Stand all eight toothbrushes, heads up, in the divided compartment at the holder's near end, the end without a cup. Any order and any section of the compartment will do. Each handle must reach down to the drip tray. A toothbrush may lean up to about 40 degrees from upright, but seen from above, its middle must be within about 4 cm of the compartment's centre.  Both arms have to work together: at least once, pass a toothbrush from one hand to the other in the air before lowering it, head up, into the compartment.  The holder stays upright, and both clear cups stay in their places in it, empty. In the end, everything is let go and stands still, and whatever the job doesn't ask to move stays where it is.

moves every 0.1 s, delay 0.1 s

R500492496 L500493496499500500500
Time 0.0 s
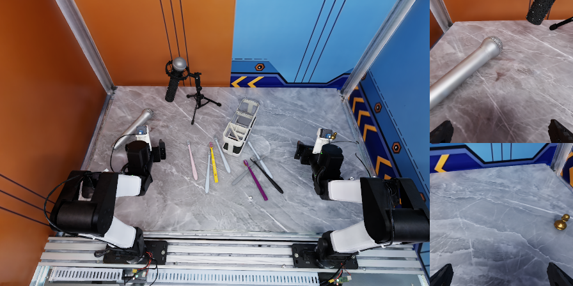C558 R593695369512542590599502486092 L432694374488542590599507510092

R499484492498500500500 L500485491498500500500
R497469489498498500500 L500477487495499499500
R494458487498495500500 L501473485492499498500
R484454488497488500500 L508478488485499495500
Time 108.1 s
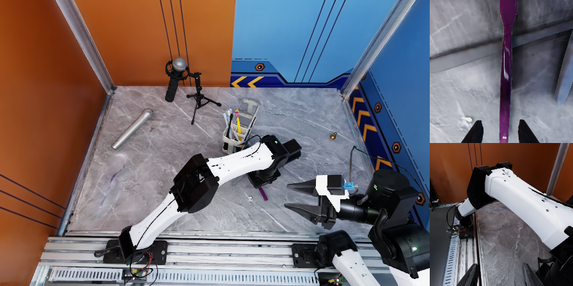C558 R541635296406520527527498596042 L538706334497600504591501542034

L506523496496502497500
L504519496497502499500
L504514497497502499500
L503512497497502500500
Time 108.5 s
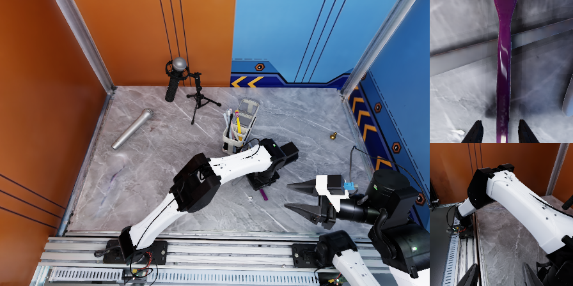C558 R541635296406520527527498596042 L539710334499600503591499542034

L501512496496502500489
L501512496496502501489
L501512496496501501493
L501512496497501501500
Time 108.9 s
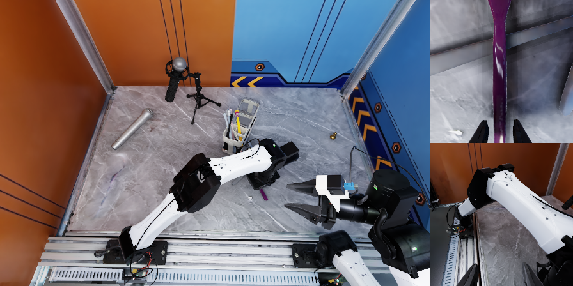C558 R541635296406520527527498596042 L539710334500600503591499541024

L500511497497501501500
L500511497
L500509498498501501477
L500506499499500500477
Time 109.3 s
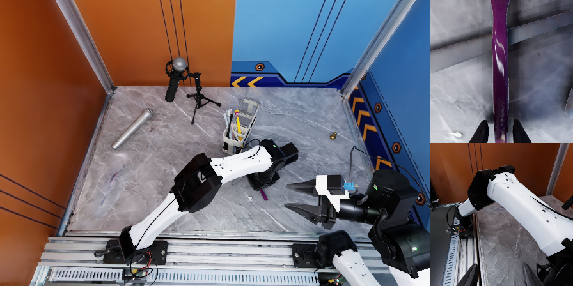C558 R541635296406520527527498596042 L539712333500600500592500540017

L501501501500500500490
L501501501500500500490
L501501501500500500490
hold
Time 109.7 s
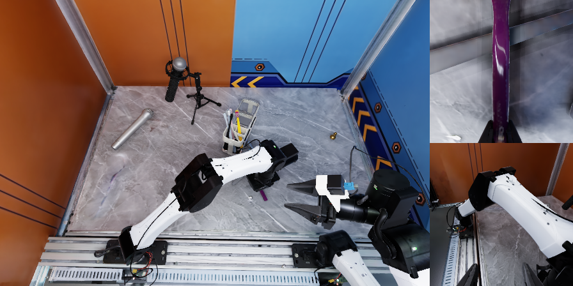C558 R541635296406520527527498596042 L540712333499600500592500540011

hold
hold
hold
hold
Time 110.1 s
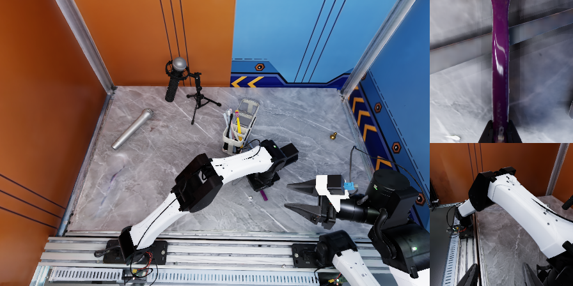C558 R541635296406520527527498596042 L540712333500600500592500540011

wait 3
L498492500502500501490
L496483501503500502490
L503460503508502497490
L510437506513505491490
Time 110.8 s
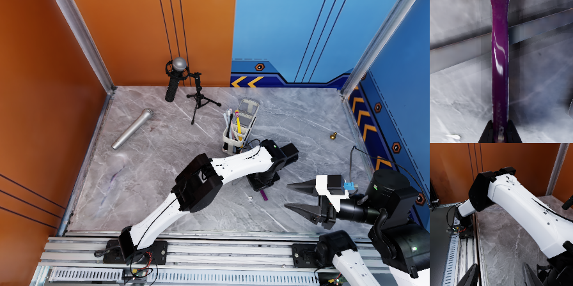C558 R541635296406520527527498596042 L540712333500600500592500540011

L512425502515511483490
L513412496517518476490
L505423488515525470490
L501441484513530468490
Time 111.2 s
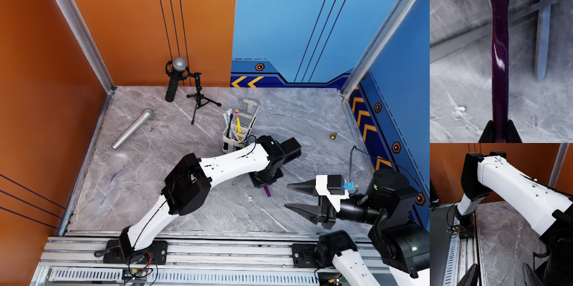C558 R541635296406520527527498596042 L540694331515598509595483527011

L500460482512533467490
L505465484513535465490
L507461489517535462490
L509453490521535460490
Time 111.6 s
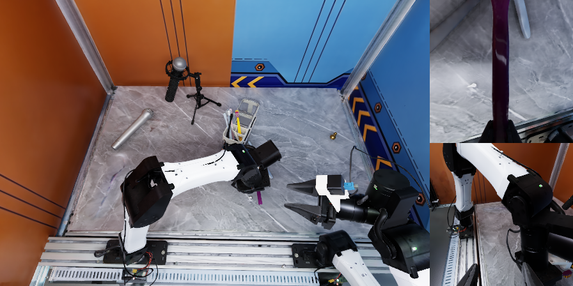C558 R541635296406520527527498596042 L534691323536593505593463500011

L511448488525535459490
L512448486528535459490
L510450485530534460490
L507451485532533460490
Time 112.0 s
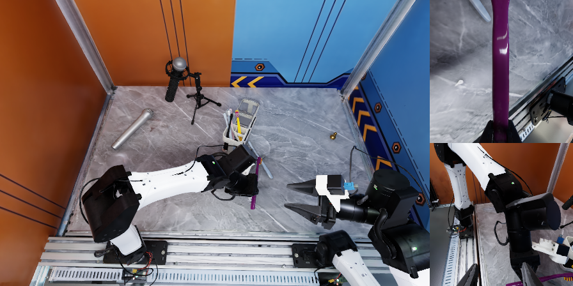C558 R541635296406520527527498596042 L531687318563577501573441467011

L506449486534532460490
L504447486536531460490
R501499502500502500500 L504445485539529460490
R501498504500503500500 L502445484541528461490
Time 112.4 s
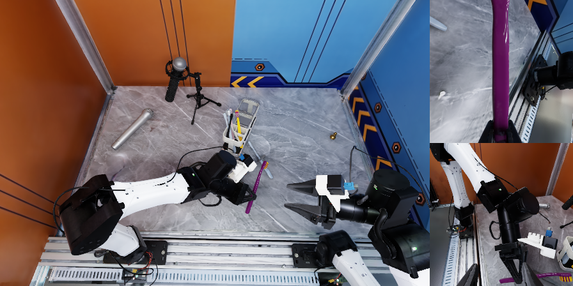C558 R541635296406520527527498596042 L529683313582557494541435436011

R500498508501505500500 L501445482543527461490
R498498513501507500500 L498444481545526461490
R491500512501505501500 L496446480545524461490
R485503511501504501500 L493447479545523462490
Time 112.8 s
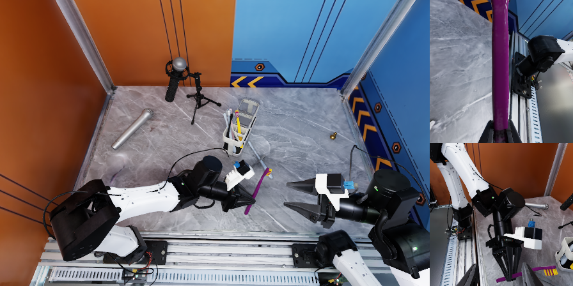C558 R540634297406520528528498596042 L528678308593536487506451413011

R481508510499503500500 L493451481541521465490
R480509512499504500500 L492456483537518469490
R485507514499506500500 L493463486529514475490
R489507515499506500500 L494472488522510481490
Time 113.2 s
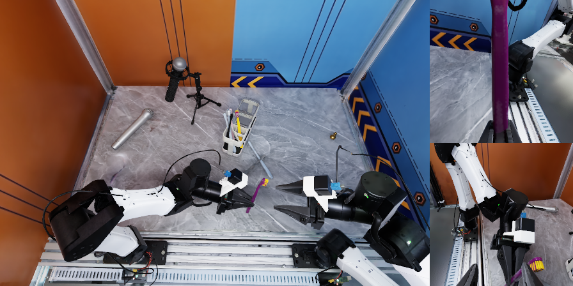C558 R534636296404520522522498598042 L526671304596516477480481404011

R495504513500507500500 L495477491515507486490
R498502510500505501500 L495481493511504489490
R500503508500504500500 L495484495508503491490
R500503507500504500500 L495486496507502492490
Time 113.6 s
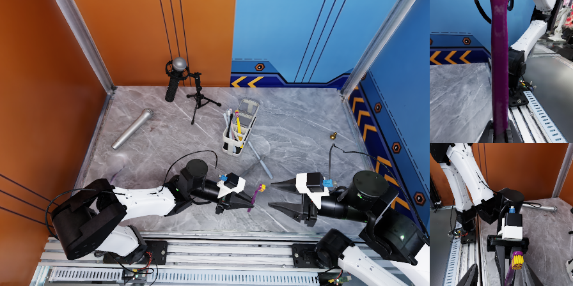C558 R532636297405520524524499597042 L526668303596510473473492404011

R500504506500503500500 L496486497506502493490
R500504506500503500500 L497487497505501494490
R501504505 L498489498504501495490
R500502503 L498491498503500497490
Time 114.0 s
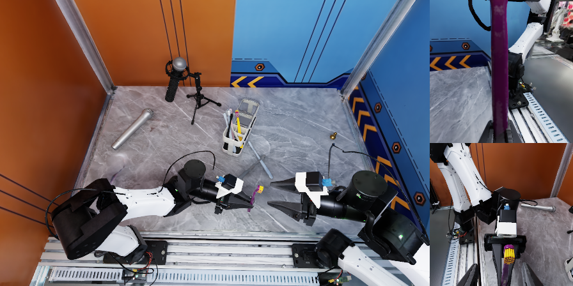C558 R532637298405520525526499597042 L525666302596507471472497404011

L499494499
L499497500
hold
L500503501
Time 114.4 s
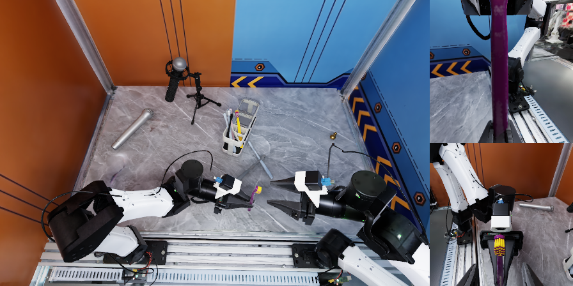C558 R532637299406520526527499596042 L525664301596505471471501404011

L500503501
L500502501
L500502501
L500502501
L500502501
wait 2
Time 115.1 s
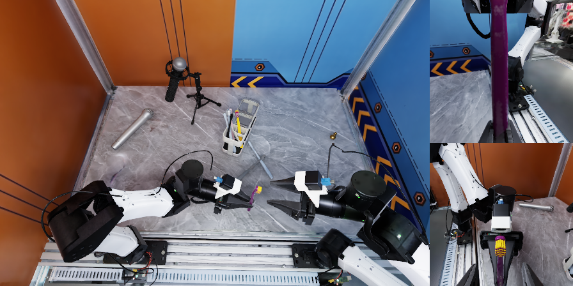C558 R532637299406520527527499596042 L525664302596506471471500404011

hold
hold
hold
R498500503500502500500
R496500507500505499500
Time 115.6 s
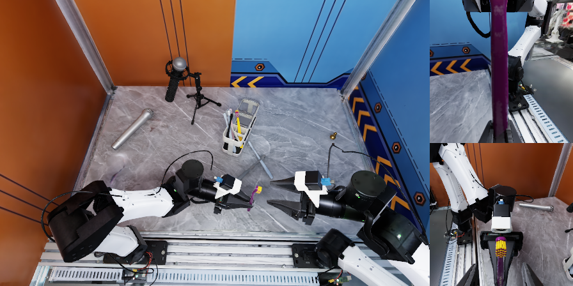C558 R532637299406520527527499596042 L525664302596506471471499404011

R489502508499504499500
R482503509498503498500
R479504510498503498500
R479504511499503498500
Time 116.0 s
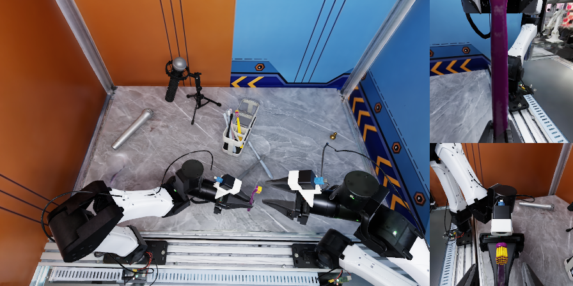C558 R527639300406523526527501596042 L525664302596506471471499404011

R482502510
R484501509500502501500
R487501507
R490500505
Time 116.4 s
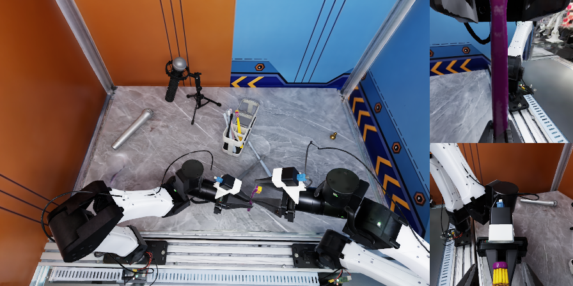C558 R522641302407525527528502596042 L525664302596506471471499404011

R493498503501501501482
R496496501501501501482
R498496502501501501490
R498496501
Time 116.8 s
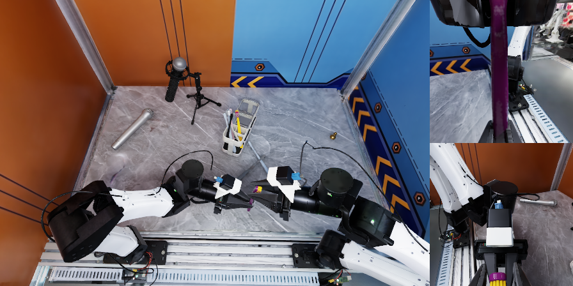C558 R521641303407525527529502596025 L525664302596506471471499404011

R498496501
R498496501
R499496501501500501475
R499497500500500500475
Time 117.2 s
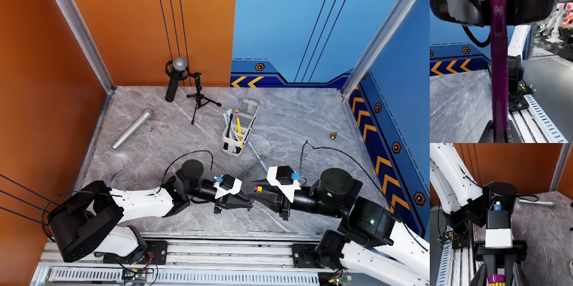C558 R520641303407525528529501596011 L525664302596506472472499404011

R500497500500500500490
R500497500500500500490
R500497500500500500490
R500497500
R500497500
R500497500
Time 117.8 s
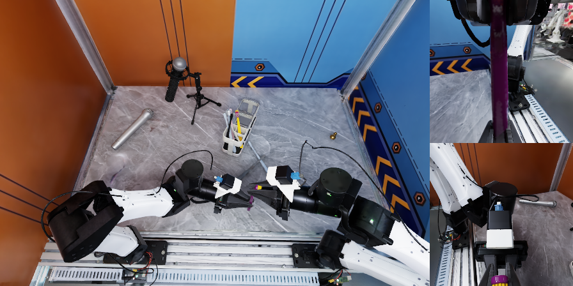C558 R520641303407525528529502596011 L525664302596506472472499404011

R500497500
R500498500
R500498500
R501498500
R501498500
R500498500
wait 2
R500498500
hold
L500500500500500500524
L501500500500500500524
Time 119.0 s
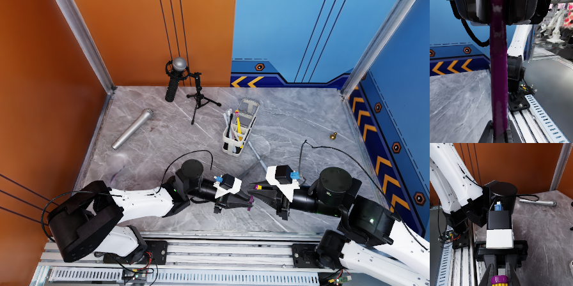C558 R520641303407525528529502596011 L525664302596506472472499404013

L500500500500500500519
hold
R501504500
R500504499
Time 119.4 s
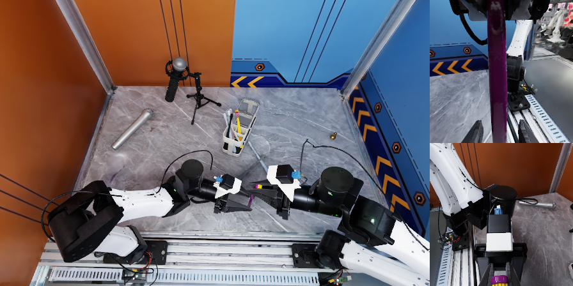C558 R520640303407524528529501596011 L525664302596506472472500404034

R500504499 L500499498
R500504499 L499498497500501500500
R501505499 L494496498500502499500
R501505498 L488496498500503499500
R503505498 L477498502499502501500
R505506498498500498490 L466501507498500503500
R509500507498504498490 L459503519496495506500
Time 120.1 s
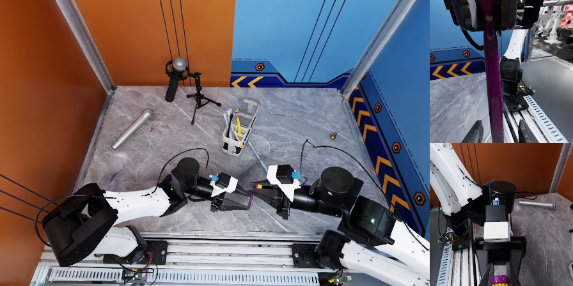C558 R520639303407524528529501596011 L521661303596504471471502404034

R512495515498507498490 L457504528495491508500
R510487536498516497490 L459501542493485509500
R506479550499521498490 L461497551492481510500
R497481568497527496490 L464487559494478510500
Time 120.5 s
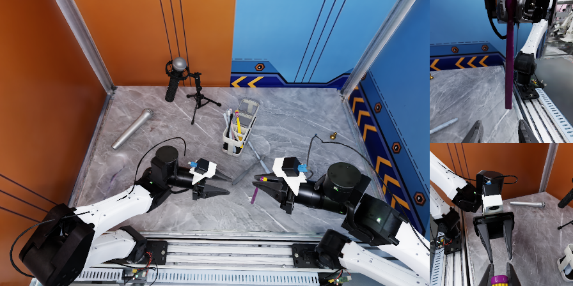C558 R523636309410524537538501592011 L508659315599508486486500401034

R494486582496532495490 L465480563495476510500
R492484589497535495490 L466480561495476510500
R493479591499537497490 L466483561495476511500
R493474590502536498490 L467487558494477510500
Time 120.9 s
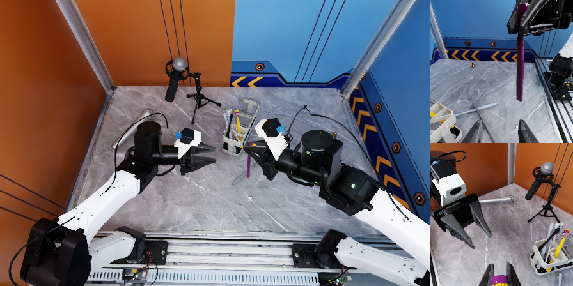C558 R519634333427535559563503577011 L497649336598514511511501401034

R493469588504535500490 L468490558493477510500
R491475583504530500490 L472492550493480509500
R489483577503525501490 L475492545494482508500
R489497566502518500490 L481495534496487506500
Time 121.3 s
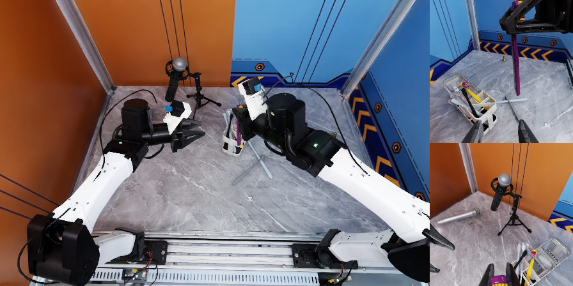C558 R512627363451535579585500553011 L487641355592523533534501406034

R488506558502512500490 L485499525496490504500
R489511548501508500490 L491504515496493503500
R489512542501505500490 L494505509497495502500
R491506531502503501490 L496504507498497502500
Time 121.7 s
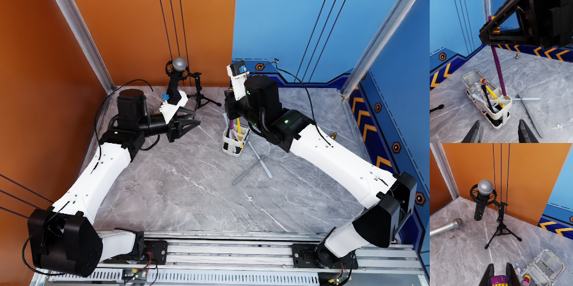C558 R508631378458537583589499545011 L485640360589526539540501408034

R494502523502502501490 L497502506498498501500
R497497514502502501490 L497502506
R499495509502501502490 L497501506
R500496507 L497502505
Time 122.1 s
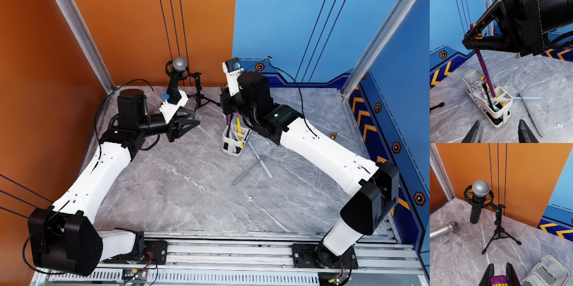C558 R506633383460536584590499544011 L484640361588527539541500409034

R501497506 L498501503
R501499506
R501499505
R500499505
